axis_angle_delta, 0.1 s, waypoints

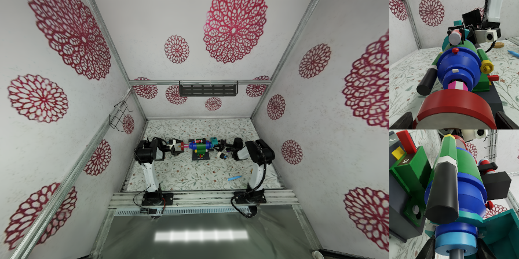R 356 -99 105, 28 96 -6, 20 1 98, 39. L 347 156 103, 13 -99 0, -98 -13 -15, 83. Camera -137 65 878, 65 -1 -76, -2 -100 0

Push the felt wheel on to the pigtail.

right position: 0.1 -0.1 0.0; rotation: 0.02 0.00 -1.00 0.2; gripper: 0.0
left position: -0.1 0.3 0.1; rotation: 0.13 -0.99 0.00 54.5; gripper: 8.2
